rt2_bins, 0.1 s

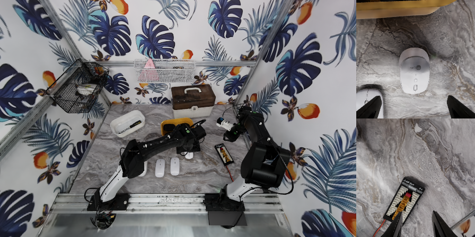R 329 -364 134, 17 18 -97, 71 -70 -1, 40. L 270 -125 79, 16 -10 -98, 5 -99 11, 91. Camera -56 -62 796, 63 0 -78, 0 -100 0

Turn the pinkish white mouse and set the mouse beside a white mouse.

0 128 128 128 128 128 128 144 128 126 121 127 128 129 3
